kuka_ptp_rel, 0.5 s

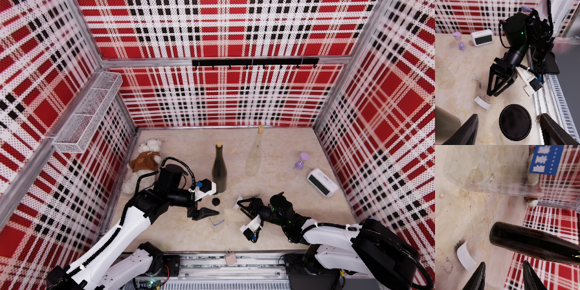R joints 44 70 11 34 -16 -97, 201 -47 103, 44 80 -41, 19 36 91, 42. L joints -30 54 46 -32 50 31, 155 64 250, 3 -90 -43, -100 -5 3, 70. Camera -120 49 898, 64 0 -77, 0 -100 -1

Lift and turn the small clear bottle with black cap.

R: PTP_REL {A1 0.00, A2 0.25, A3 0.07, A4 0.25, A5 0.01, A6 0.01}
R: GRIP(42.6)
L: PTP_REL {A1 -0.24, A2 -0.42, A3 -0.39, A4 0.64, A5 -0.43, A6 -0.52}
L: GRIP(70.1)
